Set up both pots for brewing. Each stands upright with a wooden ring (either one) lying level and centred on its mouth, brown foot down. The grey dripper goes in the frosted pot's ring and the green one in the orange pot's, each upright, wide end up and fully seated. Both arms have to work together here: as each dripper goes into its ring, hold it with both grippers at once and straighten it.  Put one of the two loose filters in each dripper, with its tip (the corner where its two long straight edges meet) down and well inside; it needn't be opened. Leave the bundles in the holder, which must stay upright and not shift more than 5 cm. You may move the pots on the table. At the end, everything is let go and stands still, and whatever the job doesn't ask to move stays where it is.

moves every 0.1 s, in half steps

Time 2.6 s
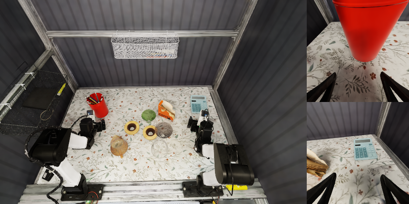C551 R571695380514534593599504484094 L403709385484547587599505516094

R520500510500500500460 L518502509500500500460
R539502521500500500460 L536504518500500500460
R556500532500500500460 L552506526500500500470
R557490541505498498460 L556502534501498498490
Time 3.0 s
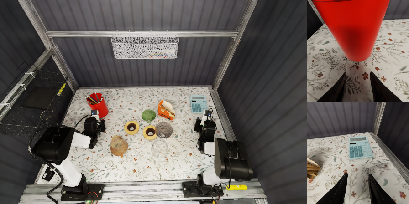C551 R577698381516537592598505481045 L408711387485548586599506513051

R552482543507494498460 L549498535503494499495
R550480542508492496474 L545500534503494499500
R550478544508492496492 L546502532503492499500
R550480544508492496500 L546506530501492498500
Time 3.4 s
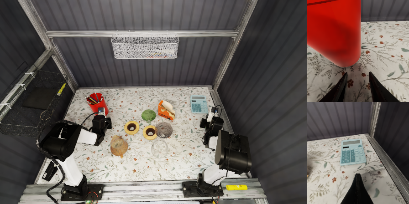C551 R588697387516536592598505481000 L418711392486547587599505513046

R550484542508492496500 L546504530501492498500
R551488541505492498500 L546504530500492500500
R554490539505492498500 L546504530500494500500
R553488541506492496500 L547506528500494500500
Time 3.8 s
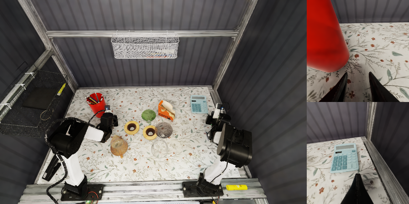C551 R597697392516534593598505481000 L426711396486547587599505513046

R552492539503494497500 L547508528500494500500
R551496536501494498500 L547508528500492500500
R552498537501494498500 L547508528500492500500
R555500536 L547508528500494500500
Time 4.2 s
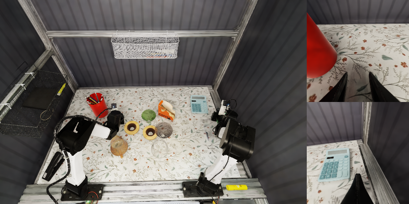C551 R608695399516532593598505482000 L437712402486547587599505513046

R555504536 L548508526498494499500
R554504533 L548510526497494501500
R539502527 L548510526497494501500
R525502518 L548512525497494501500
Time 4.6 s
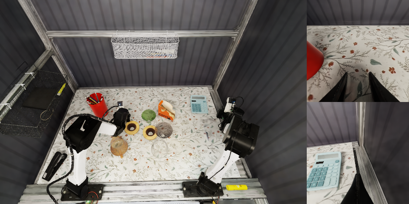C551 R617696403516532593598504482000 L446713406487546588599504513046

R508520512 L547514524497494501500
R502536507 L547514524497494501500
R500536506 L539532515497494503500
R500520504 L529544507499494504500
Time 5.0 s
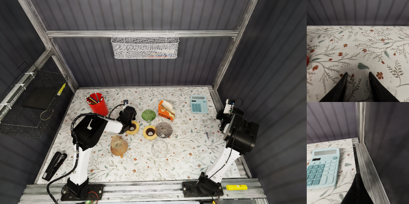C551 R617702404514536592598506483000 L454715410487547588599504513046

R502500505506498496500 L517552500497494503500
R502492505507498494500 L509542499499494502500
R500498504506498496500 L507538498
L503538493494498504478
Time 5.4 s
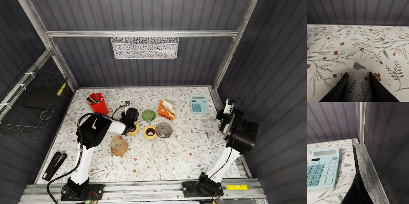C551 R618702404514534593598505483000 L456717411485544589599502515041

L502538490492498505478
L496538488489498507488
L492536488489498507500
L492536488489498507500
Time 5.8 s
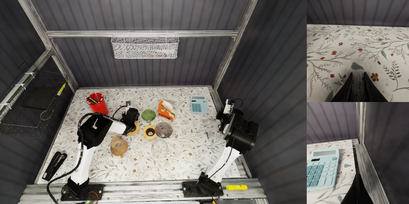C551 R618702404514533593599505484000 L457717412486543589599501515024

L492536488489498507500
L492536488489498507476
L492536486489500507476
L494534487489502507491
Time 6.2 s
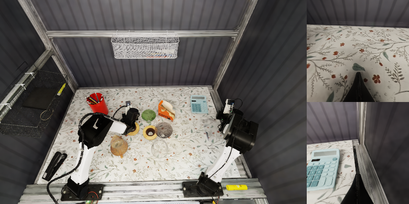C551 R617701405514532594599504484000 L456717412483542589598502518000

R501504498 L497534486488504504500
R501504498 L499534487488504504500
R501504498 L499534487488504504500
R501514498 L499544487488504504500
R500520500 L499552487488504504500
R500522500 L499558487488504504500
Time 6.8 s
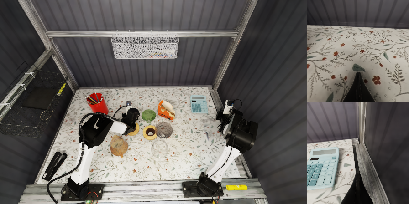C551 R618704404514533593599505484000 L456717413482541590598502519000

R500518500 L497562484485504505500
R500512500 L497568480483506506500
R501508503 L498572478481508506500
R501508503 L497576475478508507500
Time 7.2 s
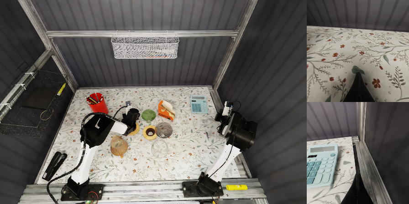C551 R617707404513534593599505484000 L456717414481537591598500520000

R501508503 L497580473476508508500
L497578473476508508500
L496578471476508508500
R501496503 L496578471473510509500
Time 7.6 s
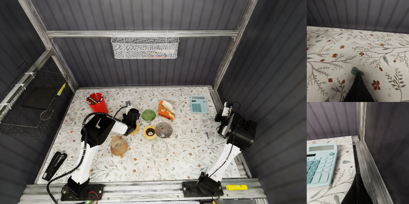C551 R617708404513533593599505484000 L457717414481536591598499521000

R501494503 L497578469473510509500
L497578469473510509500
L497578469473510509500
L497578469473510509500
L497580469473510509500
L497578469473510509500
L495578468473510509500
L495580468473510509500
L495580468473510509500
L497580469471510508500
R482490497 L497550469471510508500
R464482493 L497520469473510509500
R461480490 L497506467473510509500
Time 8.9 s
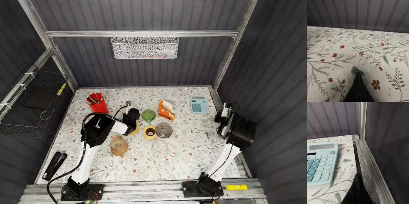C551 R616709403514534593599505484000 L457717414481537591598499520000

R458466493500500500500 L497480469474510507500
R463452497 L495452473481508506500
R466454494500502500500 L497424480486506503500
R445466486489500507534 L499416485492504499500
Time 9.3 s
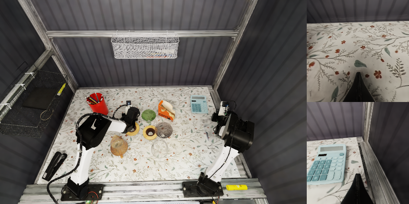C551 R609704403512533593599503486006 L455717409481550585598509517000

R427476483481496512534 L503408493496504494500
R426482481479496511521 L506406502504504489500
R422490479475496514500 L508412501501502485540
R421504472471496515500 L511414498498502482540
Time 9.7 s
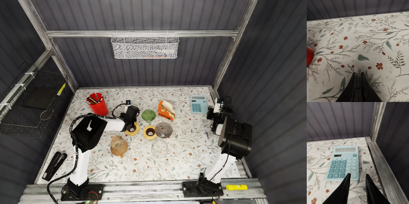C551 R597698402506539592599506491033 L454716405481558579598513514026

R413512470466496517500 L511416493494502483537
R433514473472498513500 L513416500500502483513
R434512471472500513500 L511420498498502482507
R430510471472500513500 L511424493494502481500
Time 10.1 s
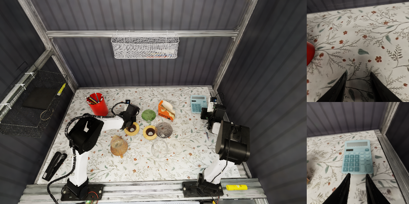C551 R585699400500550586599510494033 L454715401482567572598513512051

R416502473471496515500 L509426488490502481500
R433494479477498511500 L510422497496500482500
R439490481477500511500 L508422496496500482500
R437488481477500511500 L507426494493500480500
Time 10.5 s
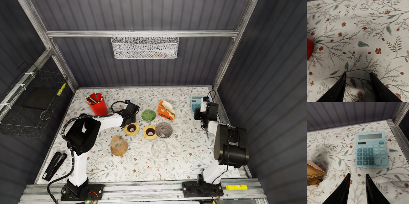C551 R573699397493560580599515497033 L454714397484576563599513509051

R420486479474498512500 L507428488488500481500
R437484481479498509500 L508426496496500482500
R438484479479498511500 L509428493494500481500
R436486476477500511500 L511432489492502482500
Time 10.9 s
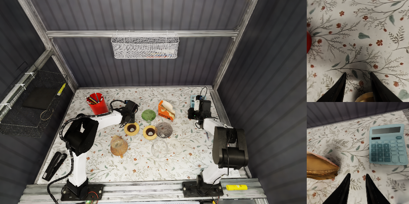C551 R561698396487567573598519500033 L454714392486584553599511508051

R421482477474498512500 L509430486487500482500
R433480479479498509500 L510430495496500483500
R438480477478498509500 L509432493494500483500
R438484472475500510500 L507438486489500483500
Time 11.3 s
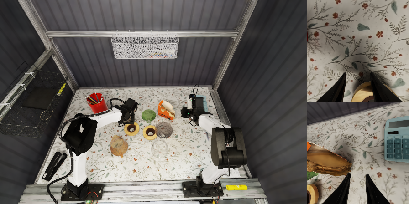C551 R550697394480573566597524502033 L454713388489590542599510506051

R421482470472496511500 L508436484487500482500
R434486475478498509500 L510438491493500485500
R436492472474498507500 L507446486490500486500
R435500469469498508500 L507450481487500484500
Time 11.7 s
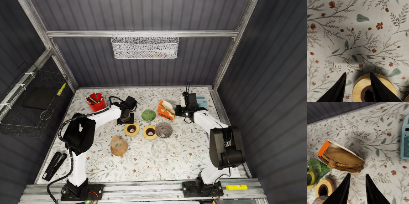C551 R538692393474577559596529504033 L455711384491594532600508504051

R420500468467494509500 L508452479482500485500
R437504470472496507500 L507456486488500487500
R438506466469496508500 L506462483485500488500
R432506464467496509500 L505474474481500489500
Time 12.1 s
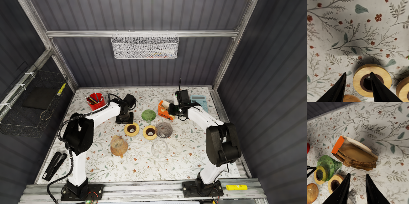C551 R528691391470580551595532505033 L455708381494597524600505503051

R423500467467494509500 L505476474477500487500
R431500468471494508500 L504478478481500489500
R445510469474496507500 L504482482485500490500
R459518474474498505500 L504484484488502491500
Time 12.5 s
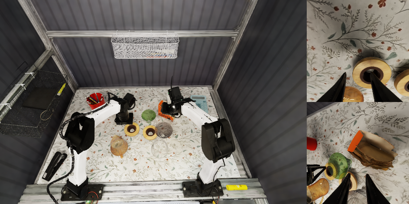C551 R516690390464583541593538505033 L455708377497599511600503503051

R462520477477498504500 L504486489490502492500
R463516480480498503500 L504484495493502491500
R469510480482498504500 L504482500495502492500
R473506481484498503500 L506480502497502490500
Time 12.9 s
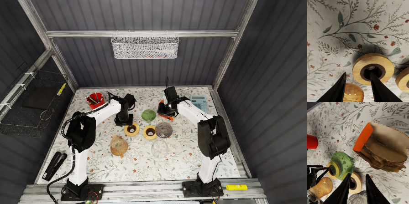C551 R511692389461585536592540504033 L455709374497600504600503502051

R477508483484498503500 L506480502499502491500
R479510481485498501500 L506482502499500491500
R477510481485498501500 L505482504498500493500
R480508480487498501500 L504482506500500494500
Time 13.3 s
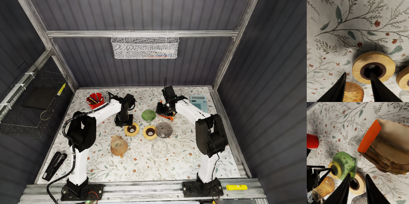C551 R508693389460586533591541503033 L455710373498600501600502502051

R485506482489498502500 L504480508503500493500
R492504482489498500500 L504480508503500493500
R495504485490498498500 L504478508505500493500
R497504486490498498500 L503478510505500493500
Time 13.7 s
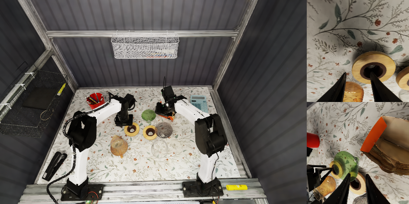C551 R507693389459586532591542503033 L455710373498600500600502502051

R497504484492500499500 L503480510505502493500
R497506484492500499500 L504480508506502496500
R499506487 L502482505506502496500
R499504491 L503484503
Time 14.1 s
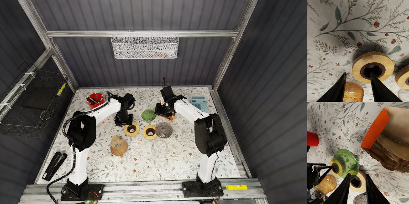C551 R507694387460587529591542502033 L455709373500600500600500502051

L503486503
L503486503
L501490503
hold
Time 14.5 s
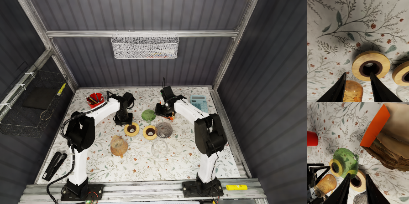C551 R507694387460587528591541502033 L456707374501600502600499501051

hold
L499506497
L499506497
L500506496
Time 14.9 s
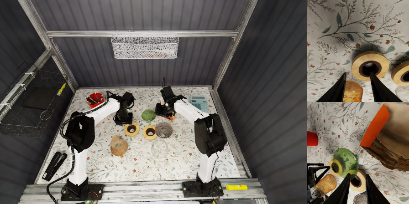C551 R507694387460587528591541502033 L456707374502600503600498501051

L500506496
L499504497
hold
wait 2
L499508487
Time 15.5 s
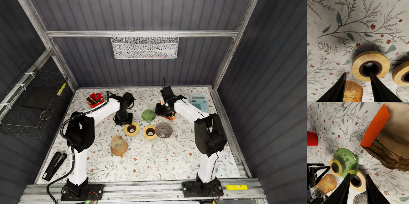C551 R507694387460587528591541502033 L456707374501600502600499501051

L498512476
R486526510 L497524480
R473552515 L500528494
R474552514 L506520507
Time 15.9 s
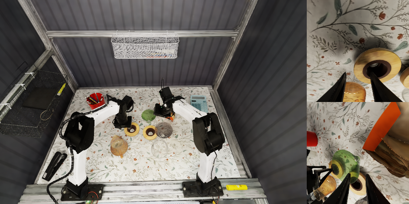C551 R504697388459587528591542502033 L454712370500600500600500501051

R480548514 L508520507504498500500
R487538512 L507520509
R493528512 L505520504
R497524507 L504520500
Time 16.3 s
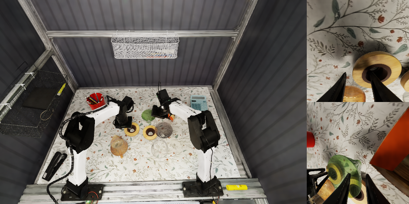C551 R501702390458587528590543503033 L455713372501600502600499501051

R503518503501500498487 L503516499497498501488
R506514500501502496487 L504514500497498501488
R507512498501502496492 L504512500497498501494
R507514498 L503512499
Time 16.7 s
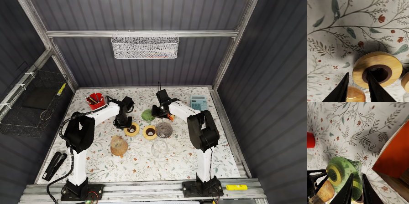C551 R500703390458586529590543503020 L455713372502600502600498502040

R508514496 L503512499
R507510498 L503512499
R504506500499500497480 L503512499497498501460
R502502501500500500480 L503510499497500501460
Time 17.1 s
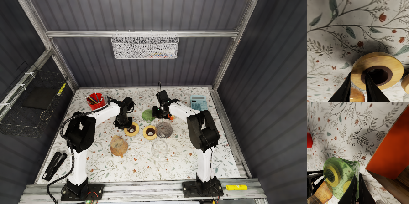C551 R501704390460587529591542503006 L455714371501600502600498503029

R502502501500500500494 L500504500500500500472
R503502499500500500495 L500504500500500500472
R503502499500500500495 L500504500500500500472
R501494498 L500488511
R500488496 L499474519
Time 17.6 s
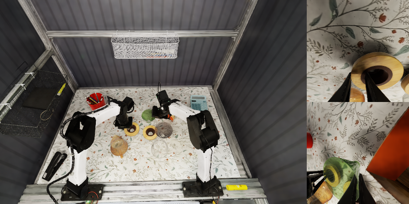C551 R501704390459587529591542503006 L455714372501600502600499503029

R500478496 L496444526
R498468493 L491416524
R498468493 L489422513
R493458489 L479420492
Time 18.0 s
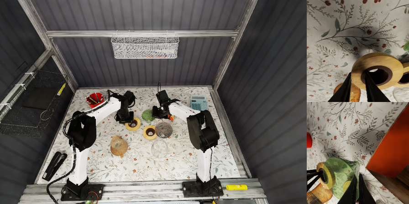C551 R501704389460587528591541502006 L457706377502600503600498503029

R486446486 L470420472
R482440485 L468408467
R477428481 L469392458
R474416479505500504495 L466382449508502496490
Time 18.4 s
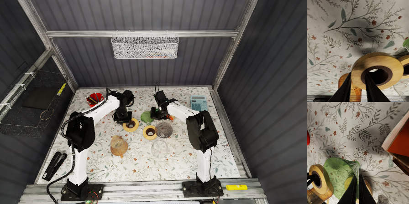C551 R499703386462589525592539502006 L455700372500600499600500503029

R472408483508502507495 L465384440508502496490
R465400478510502508495 L458406424
R462400471510502508495 L453430414
R461404468510502508495 L454446412
